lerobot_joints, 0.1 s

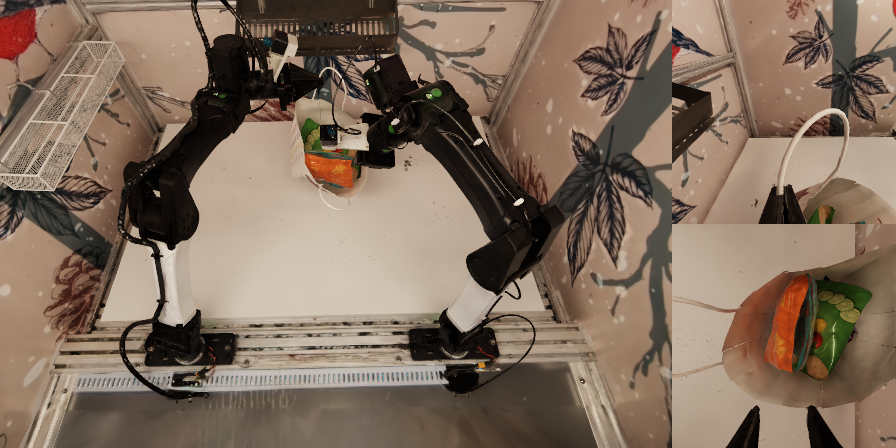R joints 30 94 109 -71 -8 -63, 330 -92 299, 38 39 -84, 91 0 41, 33. L joints -17 121 115 2 65 10, 484 -9 368, 13 -99 -4, -99 -13 -9, 3. Camera -182 -43 855, 52 0 -85, -2 -100 -2
{"right_j1.pos": 30.2, "right_j2.pos": 94.2, "right_j3.pos": 108.7, "right_j4.pos": -71.5, "right_j5.pos": -8.2, "right_j6.pos": -62.8, "right_grip.pos": 36, "left_j1.pos": -17.2, "left_j2.pos": 120.9, "left_j3.pos": 115.3, "left_j4.pos": 2.1, "left_j5.pos": 65.3, "left_j6.pos": 9.6, "left_grip.pos": 3}

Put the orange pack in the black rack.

{"right_j1.pos": 32.9, "right_j2.pos": 96.6, "right_j3.pos": 106.6, "right_j4.pos": -65.4, "right_j5.pos": -5.1, "right_j6.pos": -58.6, "right_grip.pos": 35, "left_j1.pos": -17.4, "left_j2.pos": 120.6, "left_j3.pos": 114.0, "left_j4.pos": 0.6, "left_j5.pos": 64.6, "left_j6.pos": 10.8, "left_grip.pos": 0}
